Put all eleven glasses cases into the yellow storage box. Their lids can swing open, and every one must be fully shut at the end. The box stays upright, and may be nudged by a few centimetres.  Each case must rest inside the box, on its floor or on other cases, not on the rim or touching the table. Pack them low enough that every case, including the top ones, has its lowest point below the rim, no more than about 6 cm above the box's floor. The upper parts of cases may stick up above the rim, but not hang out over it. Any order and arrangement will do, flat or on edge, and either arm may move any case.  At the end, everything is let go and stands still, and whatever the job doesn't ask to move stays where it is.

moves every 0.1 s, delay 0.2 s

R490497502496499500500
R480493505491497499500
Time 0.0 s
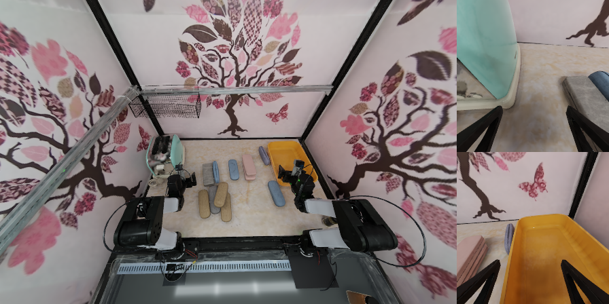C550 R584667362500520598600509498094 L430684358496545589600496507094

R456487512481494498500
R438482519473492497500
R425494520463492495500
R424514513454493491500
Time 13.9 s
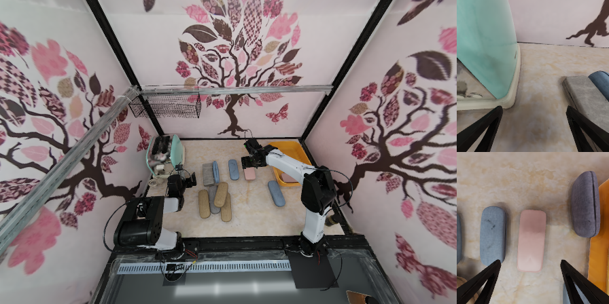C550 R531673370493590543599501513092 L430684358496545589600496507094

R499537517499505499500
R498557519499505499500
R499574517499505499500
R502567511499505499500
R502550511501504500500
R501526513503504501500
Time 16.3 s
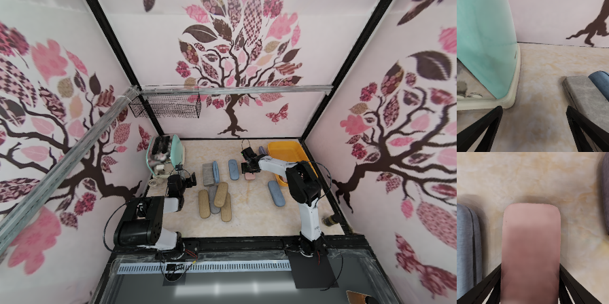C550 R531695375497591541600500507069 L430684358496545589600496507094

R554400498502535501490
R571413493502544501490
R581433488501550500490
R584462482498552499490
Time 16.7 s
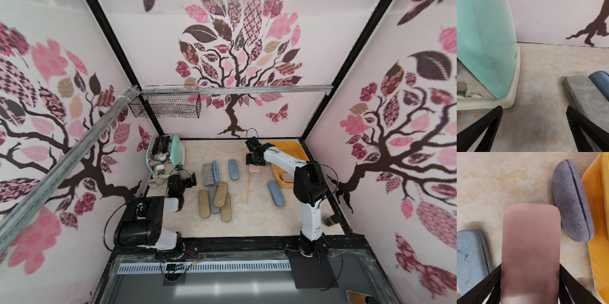C550 R541676380506591542599501483069 L430684358496545589600496507094

R582479481497553499490
R579484483498553500490
R577488486499553500490
R575496487498553500490
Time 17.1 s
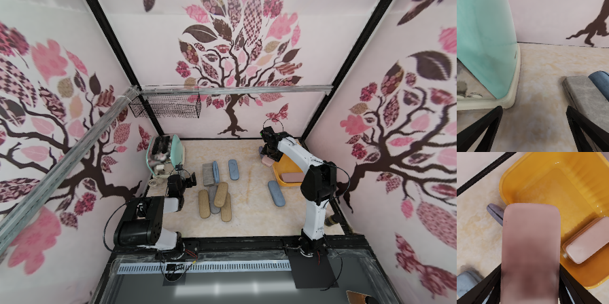C550 R570665380528590532571502430069 L430684358496545589600496507094

R573500486498552499490
R558504484497543499490
R543506482497534499490
R521501482497520499490
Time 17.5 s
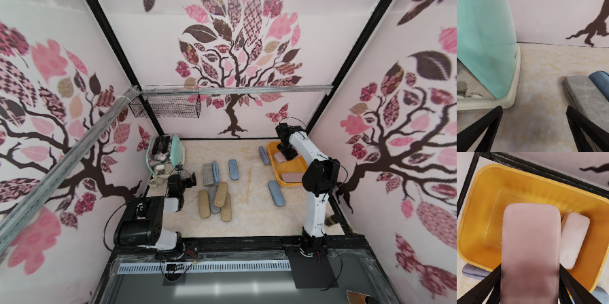C550 R595668382540591513524504403069 L430684358496545589600496507094

R507494486498510498490
R498489489498503498490
R496487490
R496488491
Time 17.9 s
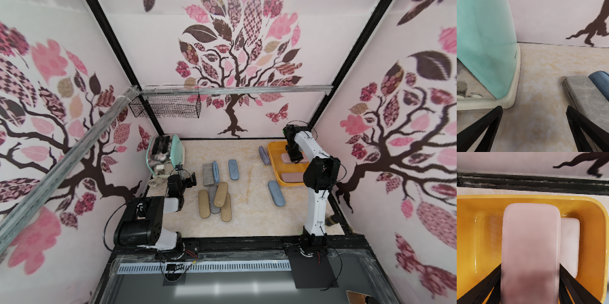C550 R602671380541591505505503400069 L430684358496545589600496507094

R496490490497499498490
R496490492
R496492494
R498493496
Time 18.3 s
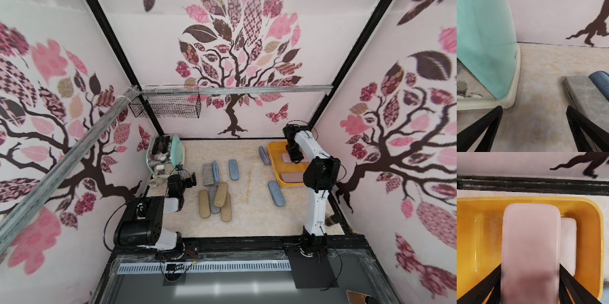C550 R602670378542591503505501400069 L430684358496545589600496507094

R500495498
R501496500
R501496500
R500496500
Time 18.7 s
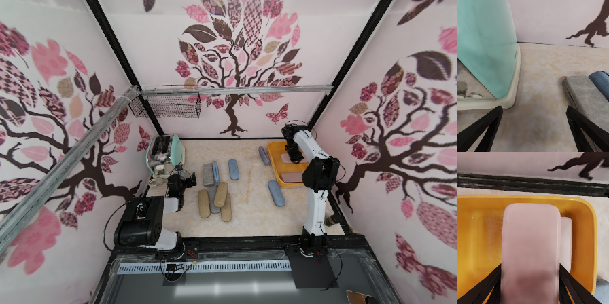C550 R601669377543590502506499400069 L430684358496545589600496507094

R500496500
R500496500
R500496501
R500497500
R500498500
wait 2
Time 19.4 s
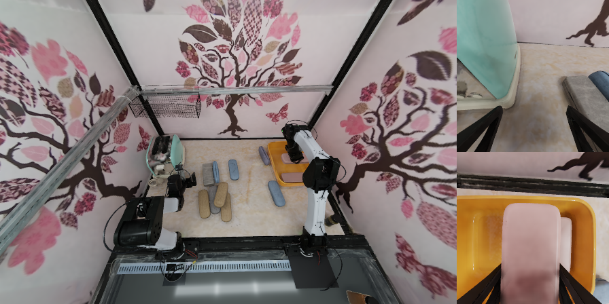C550 R601668377543590503506500400069 L430684358496545589600496507094

R500502501
R500503501
R500503500
R500503500
R500503500
R500502500
R499512499500499501490
R499521498
R498541499500498501490
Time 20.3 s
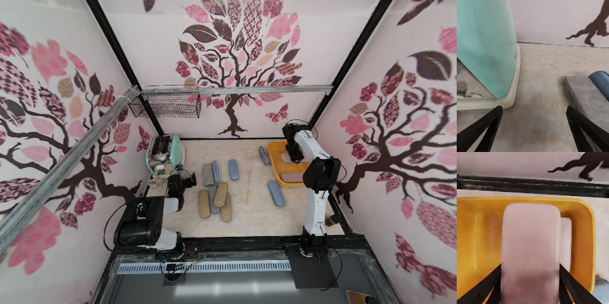C550 R601668377543590503506501400069 L430684358496545589600496507094

R498554504502498501490
R498553508504498501490
R498545512505498501490
R497530515506498502490
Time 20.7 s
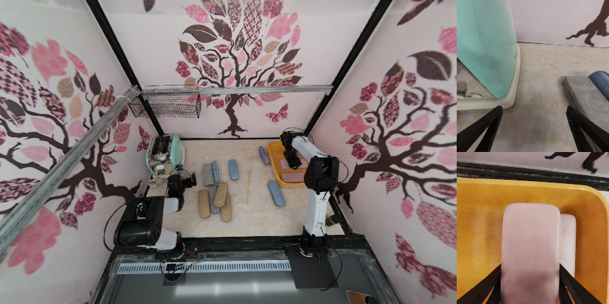C550 R601682373543590499506496400069 L430684358496545589600496507094

R497524513505498501490
R498523508
R498524504
R498521503
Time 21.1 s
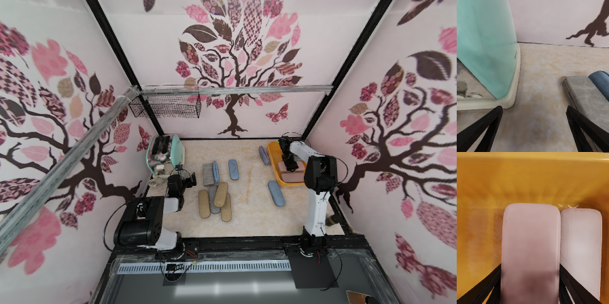C550 R601690375543590504506502400069 L430684358496545589600496507094

R498520502
R498517497497499501490
R499516493496499501490
R499514489496498501490
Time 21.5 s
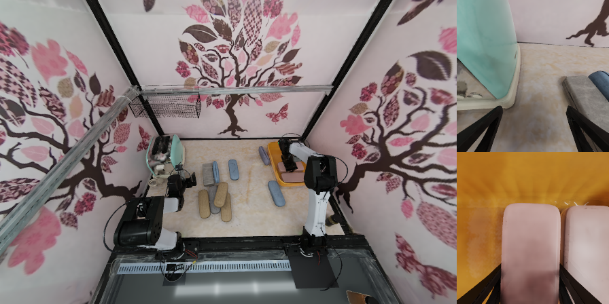C550 R601692377543590507506504400069 L430684358496545589600496507094

R499511489497498501490
R499507492497499501490
R499504494497499501490
R498504495497499501514
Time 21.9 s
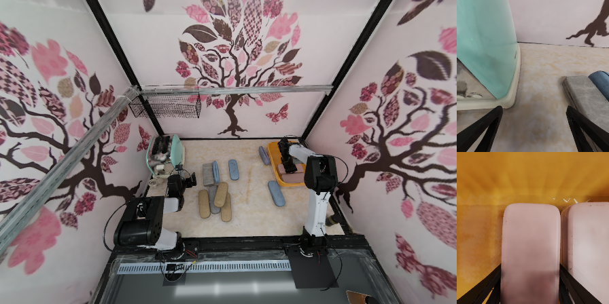C550 R601695375543590506506503400069 L430684358496545589600496507094

R498504495497499501506
R499504495497499501505
R499504494497499501500
R498504495497499501500
